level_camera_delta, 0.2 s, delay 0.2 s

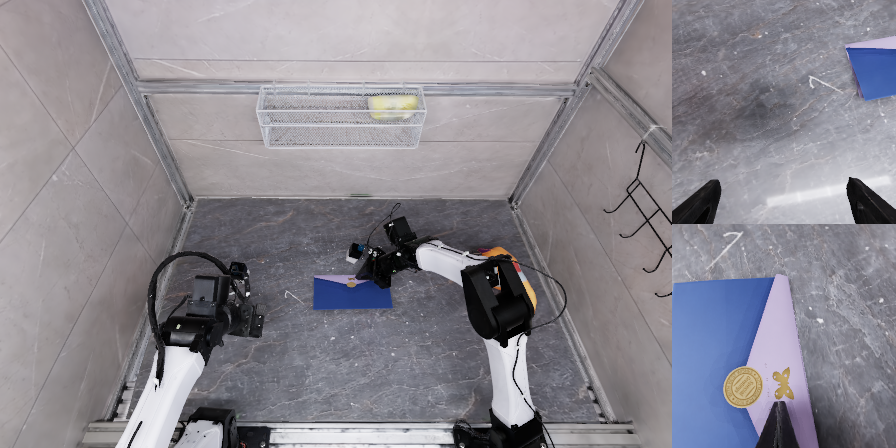R 77 871 524, -69 72 7, 12 2 99, 0. L -212 755 358, 10 83 55, 99 0 -17, 89. Camera 905, 1 77 64, 100 -1 0

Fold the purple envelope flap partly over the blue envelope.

R502496497500500500500 L500500500500500500501
